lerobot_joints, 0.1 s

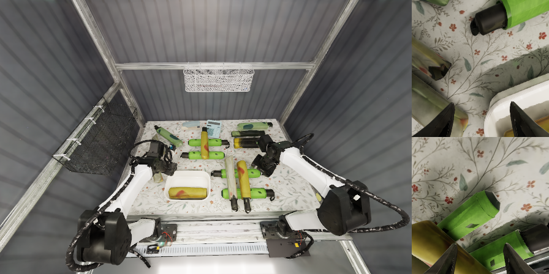R joints 14 85 65 -63 -1 56, 263 -232 105, 8 6 -99, -66 -75 -10, 52. L joints -5 75 51 -40 6 17, 299 260 106, 41 -14 -90, -41 -91 -4, 60. Camera -53 57 795, 63 -1 -77, -2 -100 -1
{"right_j1.pos": 14.0, "right_j2.pos": 85.3, "right_j3.pos": 64.7, "right_j4.pos": -63.3, "right_j5.pos": -1.3, "right_j6.pos": 56.4, "right_grip.pos": 58, "left_j1.pos": -5.4, "left_j2.pos": 75.0, "left_j3.pos": 50.8, "left_j4.pos": -40.4, "left_j5.pos": 6.3, "left_j6.pos": 17.5, "left_grip.pos": 66}

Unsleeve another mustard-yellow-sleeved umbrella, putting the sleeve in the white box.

{"right_j1.pos": 22.3, "right_j2.pos": 76.6, "right_j3.pos": 60.8, "right_j4.pos": -68.0, "right_j5.pos": 4.1, "right_j6.pos": 56.3, "right_grip.pos": 59, "left_j1.pos": -7.0, "left_j2.pos": 75.4, "left_j3.pos": 55.2, "left_j4.pos": -37.8, "left_j5.pos": 10.2, "left_j6.pos": 25.0, "left_grip.pos": 67}
